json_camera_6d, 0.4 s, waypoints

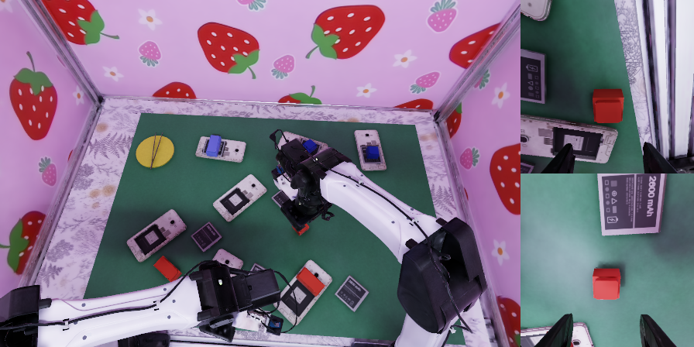R 105 106 765, -1 46 89, 80 -53 28, 56. L -71 301 668, -2 49 87, -31 82 -48, 57. Camera 805, 0 -48 -88
{"right": {"position": [0.105, 0.106, 0.765], "rotation": [-0.605, -0.712, 0.357, 0.796, -0.534, 0.285], "gripper": 0.056}, "left": {"position": [-0.071, 0.301, 0.668], "rotation": [0.951, 0.278, -0.136, -0.309, 0.823, -0.476], "gripper": 0.057}}

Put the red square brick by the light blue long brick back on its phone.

{"right": {"position": [0.111, 0.119, 0.778], "rotation": [-0.598, -0.690, 0.408, 0.802, -0.525, 0.286], "gripper": 0.056}, "left": {"position": [-0.067, 0.306, 0.676], "rotation": [0.959, 0.247, -0.139, -0.284, 0.841, -0.460], "gripper": 0.056}}
